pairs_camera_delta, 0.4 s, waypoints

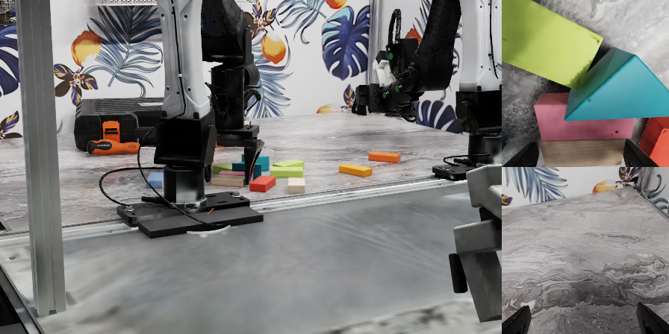R 284 -133 1852, -30 21 93, 95 3 30, 91. L -41 15 1429, 0 97 23, 97 5 -22, 72. Camera 360, 0 -97 -23

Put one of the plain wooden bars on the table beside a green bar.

R: position x=+0 y=+0 z=+0 grip=+1 | L: position x=+0 y=+0 z=+1 rotation rx=+0.1 ry=+0.0 rz=+0.0 grip=-22
